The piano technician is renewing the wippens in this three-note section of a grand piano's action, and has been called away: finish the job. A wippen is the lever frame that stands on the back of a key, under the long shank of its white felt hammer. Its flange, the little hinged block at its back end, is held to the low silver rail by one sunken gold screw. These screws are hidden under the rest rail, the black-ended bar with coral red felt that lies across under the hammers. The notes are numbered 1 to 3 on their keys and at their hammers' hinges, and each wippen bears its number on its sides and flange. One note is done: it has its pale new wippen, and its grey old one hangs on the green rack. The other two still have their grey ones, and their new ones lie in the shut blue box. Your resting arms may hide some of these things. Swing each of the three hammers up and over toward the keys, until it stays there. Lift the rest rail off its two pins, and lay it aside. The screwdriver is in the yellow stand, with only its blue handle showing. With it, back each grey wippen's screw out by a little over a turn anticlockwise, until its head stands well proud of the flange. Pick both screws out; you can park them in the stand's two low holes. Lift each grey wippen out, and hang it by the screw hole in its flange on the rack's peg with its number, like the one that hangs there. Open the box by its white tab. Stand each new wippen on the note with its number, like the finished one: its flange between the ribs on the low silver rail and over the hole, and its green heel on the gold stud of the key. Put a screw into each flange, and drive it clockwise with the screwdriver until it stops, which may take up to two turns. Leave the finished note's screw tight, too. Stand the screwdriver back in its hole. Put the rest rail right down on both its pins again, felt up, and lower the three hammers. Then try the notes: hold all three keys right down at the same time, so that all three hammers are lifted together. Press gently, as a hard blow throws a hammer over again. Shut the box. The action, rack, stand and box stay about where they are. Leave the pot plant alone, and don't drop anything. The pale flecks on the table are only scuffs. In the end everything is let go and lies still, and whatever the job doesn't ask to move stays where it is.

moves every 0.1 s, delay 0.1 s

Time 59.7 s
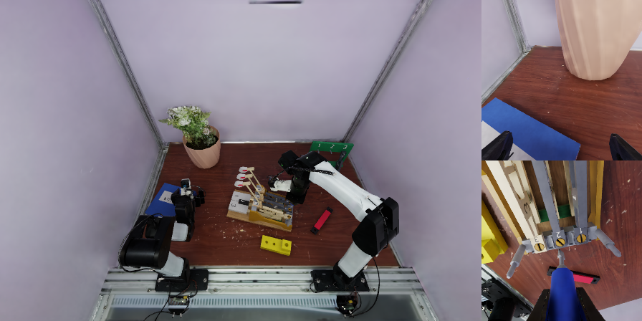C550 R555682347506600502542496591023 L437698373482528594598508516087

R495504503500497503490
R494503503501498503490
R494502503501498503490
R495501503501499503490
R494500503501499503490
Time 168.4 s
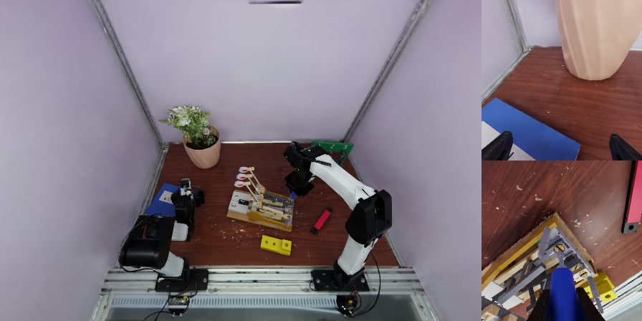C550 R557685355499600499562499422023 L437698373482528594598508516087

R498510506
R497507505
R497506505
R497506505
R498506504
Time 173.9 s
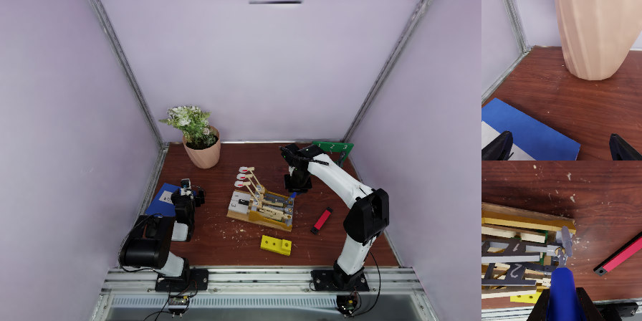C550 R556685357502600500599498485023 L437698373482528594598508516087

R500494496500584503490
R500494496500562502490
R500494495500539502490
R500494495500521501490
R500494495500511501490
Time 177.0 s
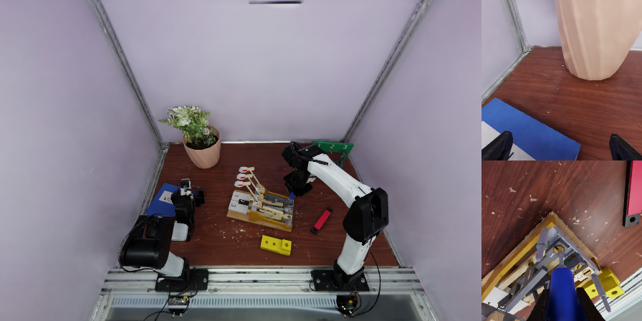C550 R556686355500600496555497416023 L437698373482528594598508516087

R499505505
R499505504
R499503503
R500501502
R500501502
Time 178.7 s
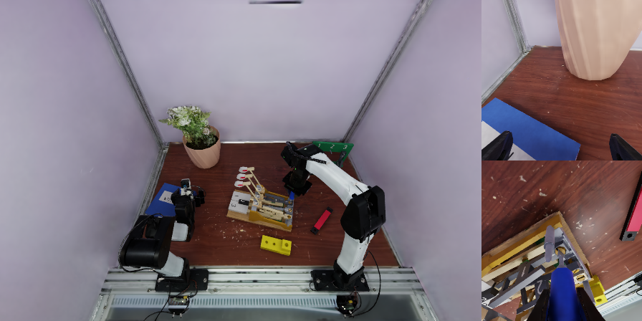C550 R556687356500600494578496437023 L437698373482528594598508516087

R501499500502424500490
R501499500503421500490
R500499500503419500490
R500499500503416501490
R499499499503413501490
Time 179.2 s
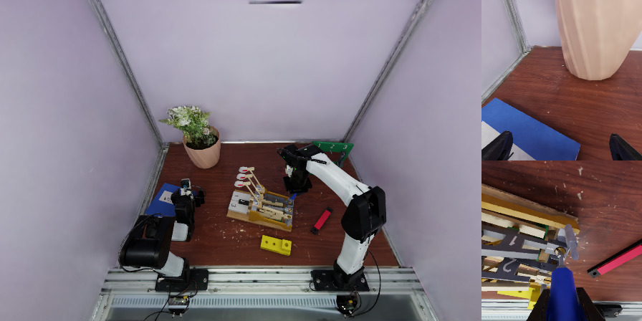C550 R557687356503600495598498520023 L437698373482528594598508516087

R498500498502418501490
R498500497501424501490
R498499495500427501490
R498499495500426501490
R498499494500425501490
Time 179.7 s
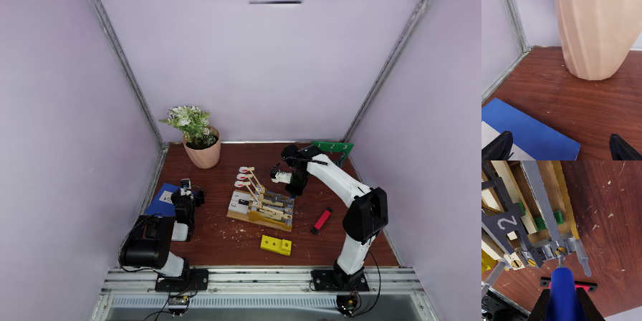C550 R557687357503600499545499589023 L437698373482528594598508516087

R499499494500423501490
R500499494500422500490
R501499494499422500490
R501499493499442500490
R501500493499462500490
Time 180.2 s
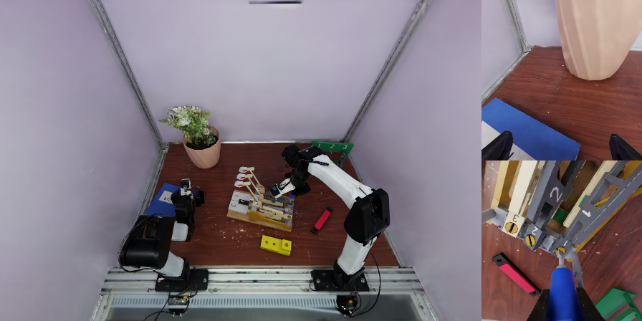C550 R556687358502600502462499593023 L437698373482528594598508516087

R501490490502483502490
R502480488505496504490
R501480489505500504490
R501481489504500503490
R500487488501522503490
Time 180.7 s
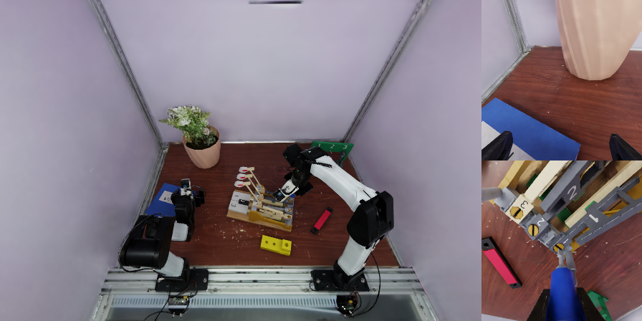C550 R557684358501600507446495584023 L437698373482528594598508516087

R499491487498544502490
R499492487497562503490
R497492487496572504490
R495492488496576504490
R495494488495578505490
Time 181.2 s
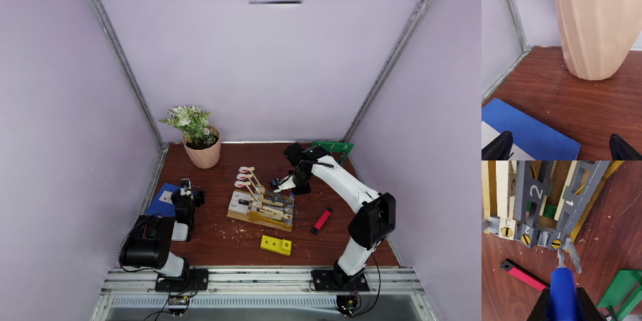C550 R557683358502600508500492600023 L437698373482528594598508516087

R495495488495579505490
R496495489496580505490
R496495490496581505490
R496496491497582505490
R497497491497582505490
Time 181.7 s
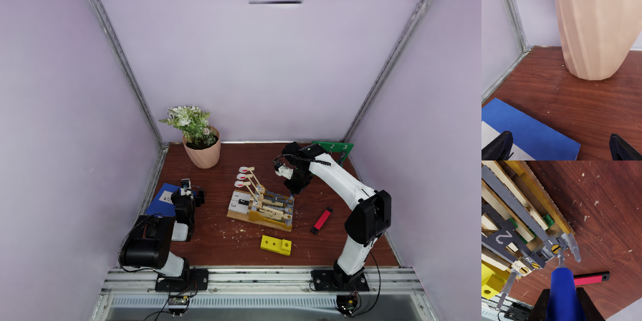C550 R557683358504600504582495558023 L437698373482528594598508516087

R497497492497582505490
R497497492497582506490
R496497492498582506490
R497497492498582505490
R499498492497582504490
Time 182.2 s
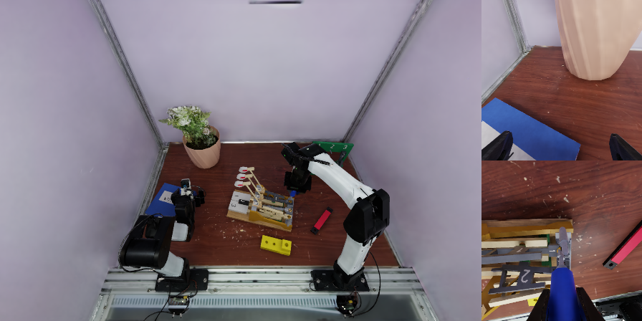C550 R556684358501600502594499465023 L437698373482528594598508516087

R499498492497560504490
R499498492497538503490
R499497491497519502490
R499497491498509502490
R499497491498505502490
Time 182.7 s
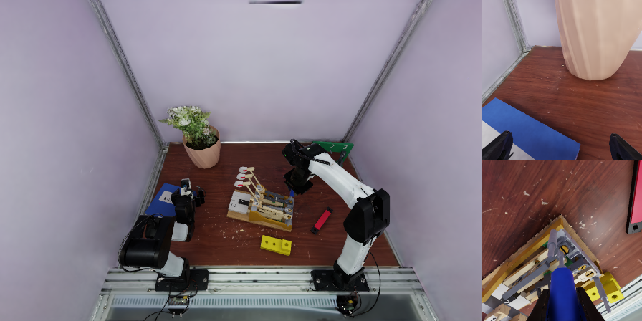C550 R556684358500600502559501419023 L437698373482528594598508516087

R499498491498502502490
R500497492
R500497493
R501495495
R501495495
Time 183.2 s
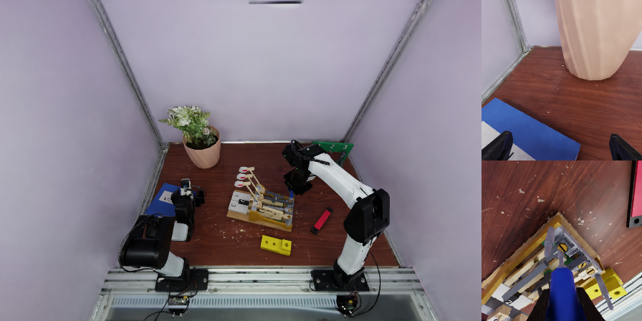C550 R555684357499600500556501417023 L437698373482528594598508516087

R502495496
R501497498
hold
hold
hold
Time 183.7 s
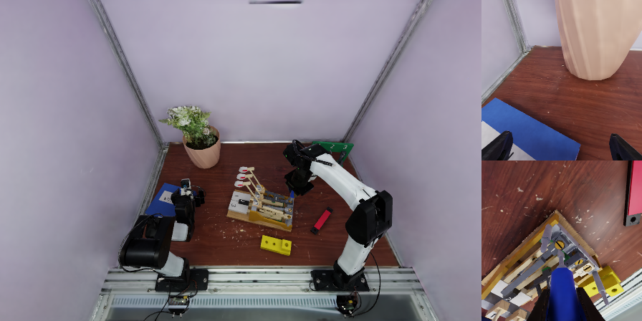C550 R556683355498600500556501417023 L437698373482528594598508516087

R500502501499502499490
R500503503499505499490
R501504504498507499490
R501506505498509499490
R500507507498510499490
R500508508498511499490
R499509508498509499490
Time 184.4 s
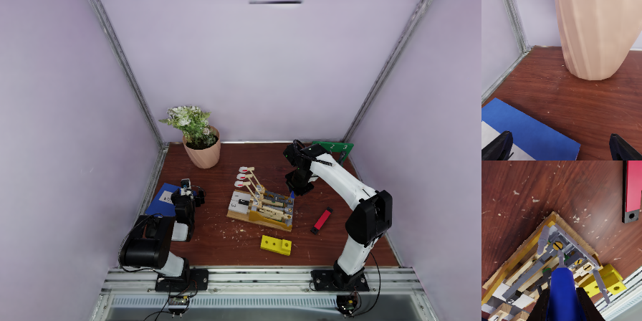C550 R556683355499600499550500413023 L437698373482528594598508516087

R498508508498506499490
R498508508498504499490
R497509508498503499490
R498508507498502499490
R498506507
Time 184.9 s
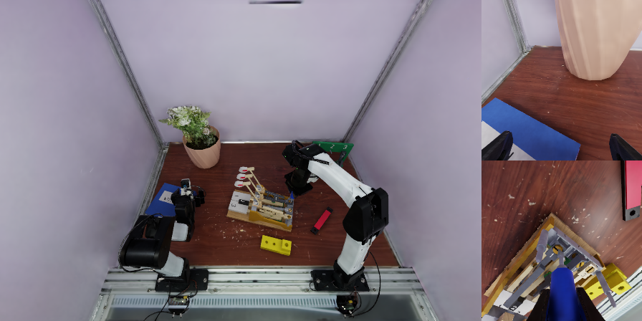C550 R556685356500600497546497411023 L437698373482528594598508516087

R498506506
R498506506
R498506506
R498506506
R499506506
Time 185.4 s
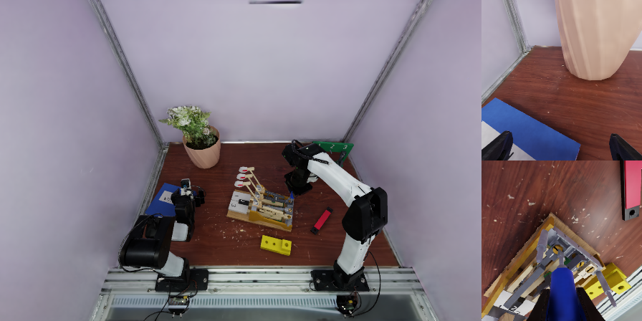C550 R556685356500600496546496411023 L437698373482528594598508516087

R499506505
R499506505
R499506505
R499506504
R499506503
R499505503
R500506503
R500506503
R500506503
R499506503
R499506503
R500505503
R500506503
R500497502504500501490
R501488500506500502490
R501488500506500502490
R501489500506500502490
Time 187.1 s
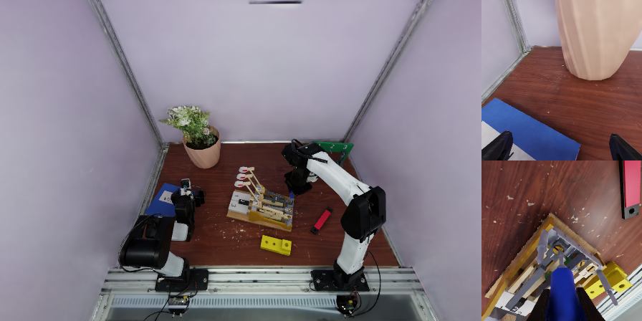C550 R556685357500600496544496410023 L437698373482528594598508516087

R499486495504499501490
R496483491502498501490
R498484492
R500484494503499501490
R501486494
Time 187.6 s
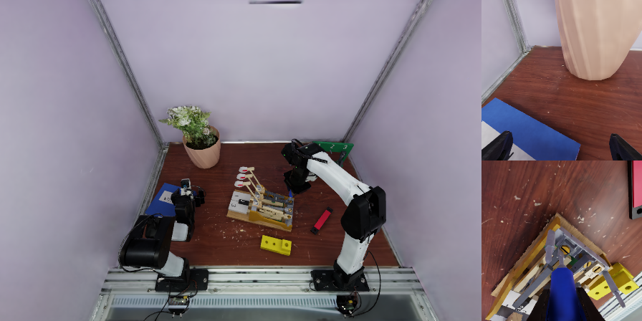C550 R555685358499600498544499410023 L437698373482528594598508516087

R502488494
R502489494
R502490494
R503491494
R504491493
R504490493
R503489492
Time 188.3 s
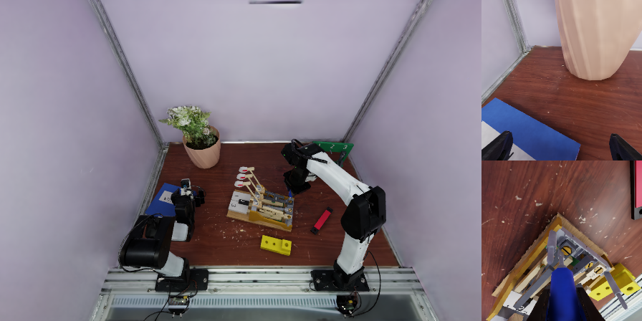C550 R555686358498600498544499410023 L437698373482528594598508516087

R503489492
R503489492
R503489492
R503489492
R502491495
R502494496
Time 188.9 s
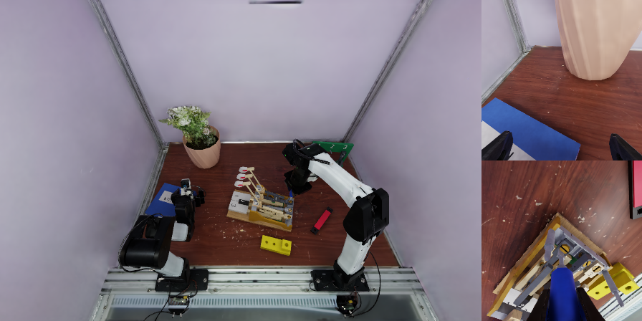C550 R555684358497600500544502410023 L437698373482528594598508516087

R502499497
R501501498
hold
hold
hold
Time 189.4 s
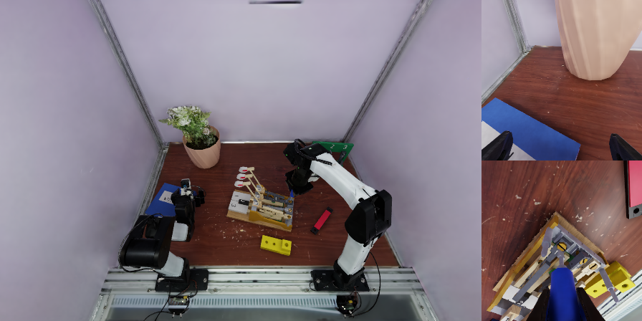C550 R556683357498600500544501410023 L437698373482528594598508516087

hold
R500502501499499499490
R500504501498498499490
R500505502498497499490
R500507503497496499490
R500509504497497499490
R499510504497498499490
R498511505497499499490
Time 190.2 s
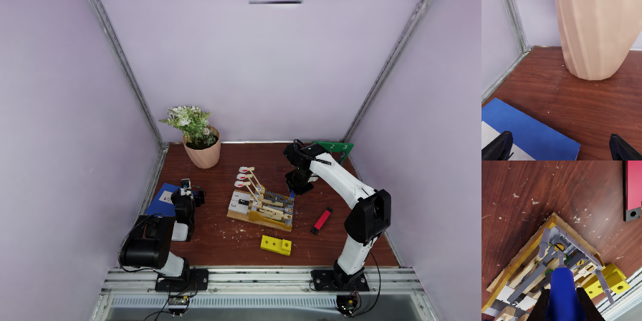C550 R556684356499600499548500412023 L437698373482528594598508516087

R498511505497500499490
R498510505
R498507505
R498506505
R498506505
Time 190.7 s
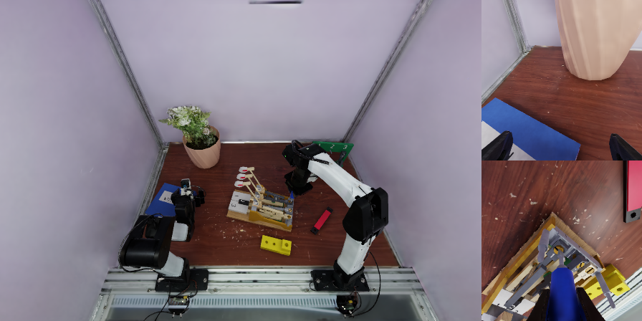C550 R556685356499600497549498413023 L437698373482528594598508516087

R498506504
R498505504
R498506504
R498505503
R498505503
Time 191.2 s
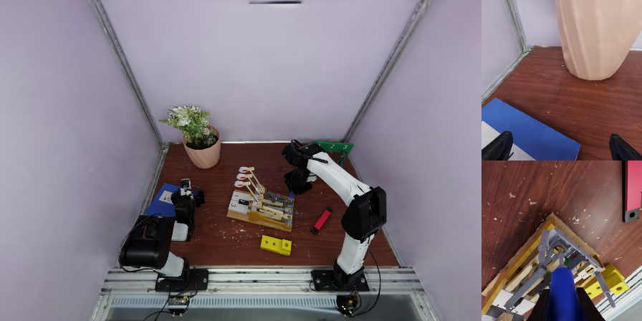C550 R556685356500600496549496413023 L437698373482528594598508516087

R499505502
R499505502
R499505502
R499505502
R499505502
R498505502
R499505502
R499505502
R499505502
R499496500502500501490
R500487498505500503490
R500487498505500503490
R500488499505500503490
R497486496504500501490
R494483492502500500490
R496484494
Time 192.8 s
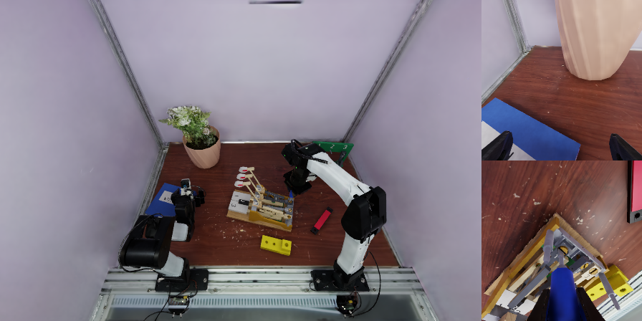C550 R555686357499600497549498413023 L437698373482528594598508516087

R497485496503501501490
R501490496
R503492496
R503493496
R504494496
R504494496
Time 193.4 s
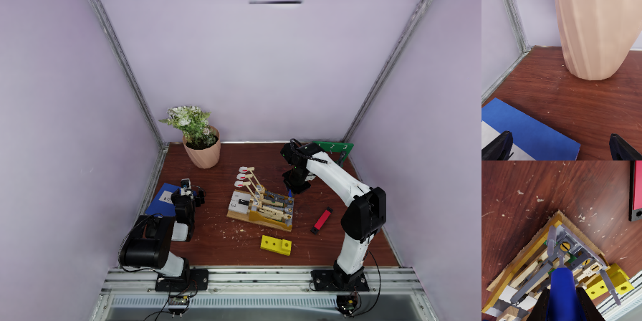C550 R554684358499600499549499413023 L437698373482528594598508516087

R504494495
R504493496
R504492495
R503490496
R502490496
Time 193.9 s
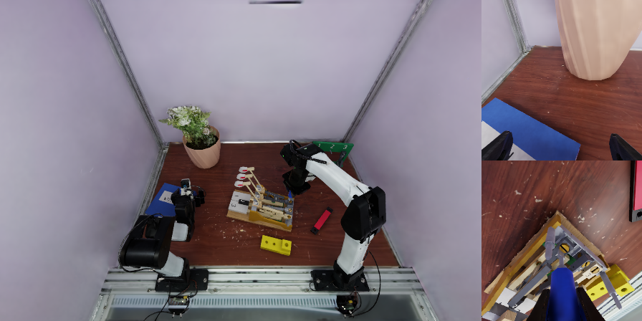C550 R554686357499600498549499413023 L437698373482528594598508516087

R503490496
R503490496
R503490496
R502490496
R502493497
R502497497
R501501498
R501502498
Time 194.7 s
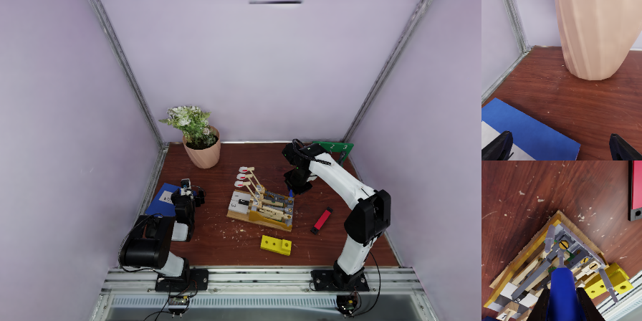C550 R555683357498600501549502413023 L437698373482528594598508516087

hold
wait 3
R500502501499500499490
R501503501498501499490
R501504502
R501506503498502499490
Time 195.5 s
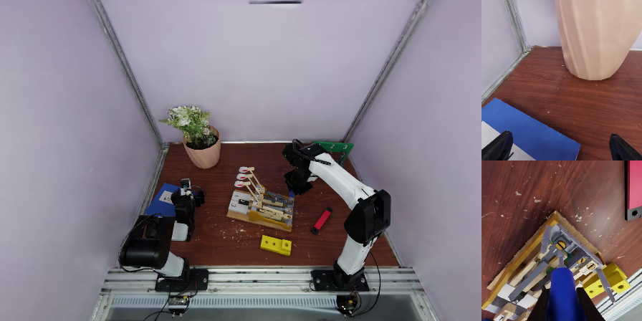C550 R555683356499600500548500412023 L437698373482528594598508516087

R500507504
R501508504498502499490
R500509504497502499490
R500510505497501499490
R499511505497501499490
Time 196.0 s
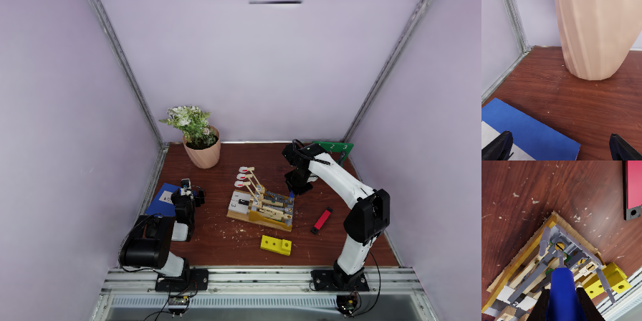C550 R556684356499600499547499412023 L437698373482528594598508516087

R499511505497501499490
R499508504
R499506504
R499506504
R499506504
R499506504
R499506504
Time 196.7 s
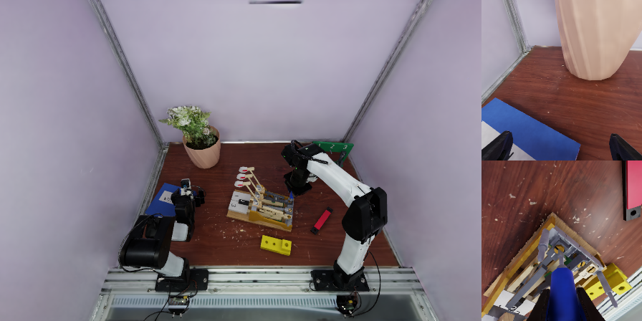C550 R556685356500600497547497412023 L437698373482528594598508516087

R499506504
R499506504
R499506503
R499505503
R499505504
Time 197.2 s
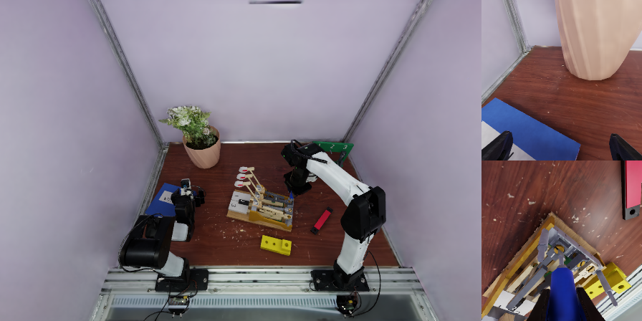C550 R556685356500600495546496411023 L437698373482528594598508516087

R499505504
R499505504
R500501502
hold
hold
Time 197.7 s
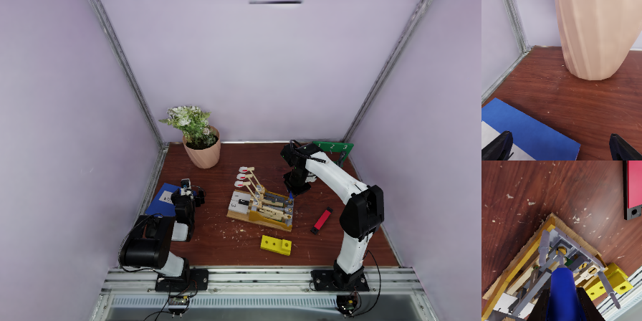C550 R555687357500600494546495411023 L437698373482528594598508516087

R500500501502478500490
R500500500502456500490
R500500499502438500490
R500499499502428500490
R501499499502423500490
R501499499502421500490
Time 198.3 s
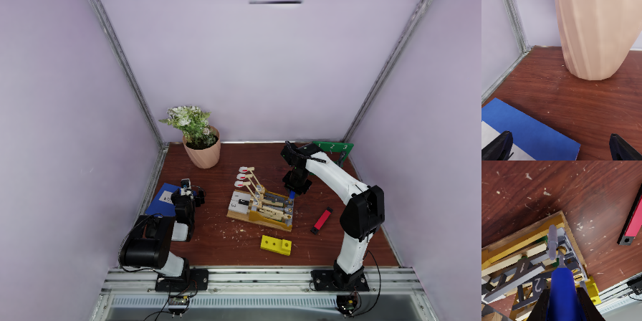C550 R556686356501600494583496445023 L437698373482528594598508516087

R501499499503416499490
R501499499503413500490
R500499500503416500490
R500499500503421500490
R499500500503422500490
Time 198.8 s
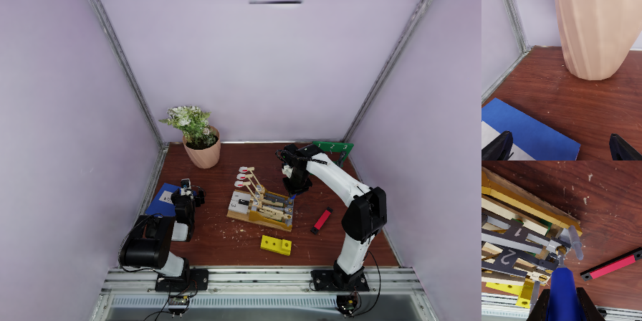C550 R556686356503600497594499534023 L437698373482528594598508516087

R498500499502421500490
R499499497501420499490
R499499496500420499490
R501499495500441499490
R501498496500462500490
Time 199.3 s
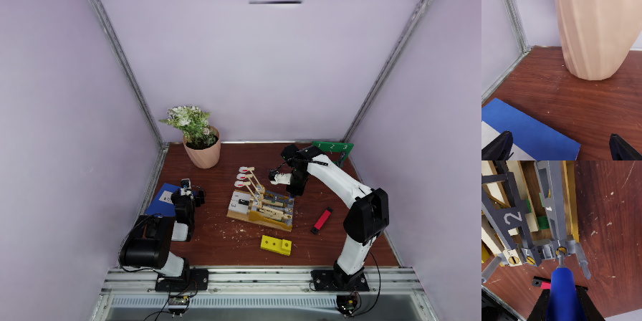C550 R556686358502600501533498594023 L437698373482528594598508516087

R501498496500479500490
R501499495500488500490
R500499495500492500490
R500499495500494500490
R501499495499496500490
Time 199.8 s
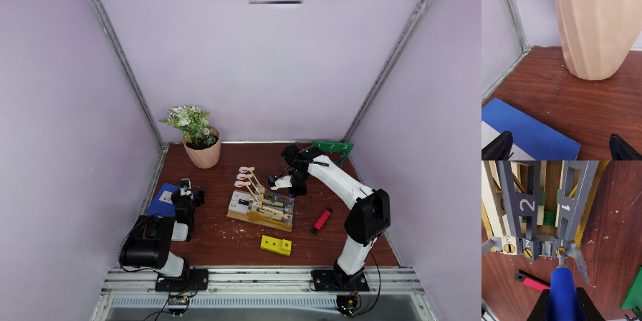C550 R556686358502600502510497599023 L437698373482528594598508516087

R501499496
R501499496
R501499496
R501499497
R501499497
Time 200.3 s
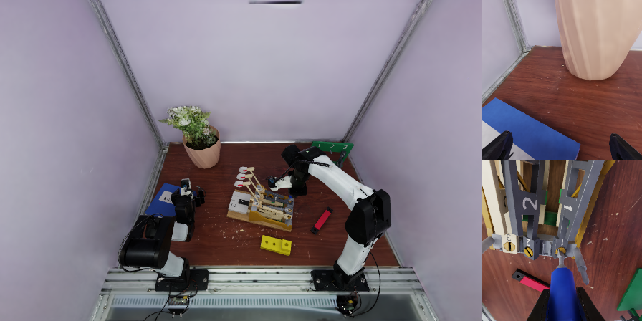C550 R556686357502600503507497600023 L437698373482528594598508516087

R501499497
R501499497
R501499497
R501499497
R501499497
R501499497
R501499497
R501499497
R501499498
R501499498
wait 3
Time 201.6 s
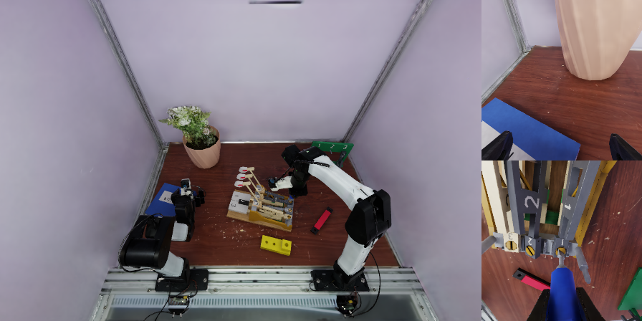C550 R556686357502600502507498600023 L437698373482528594598508516087

hold
hold
R498500502
R498500503
R498500503
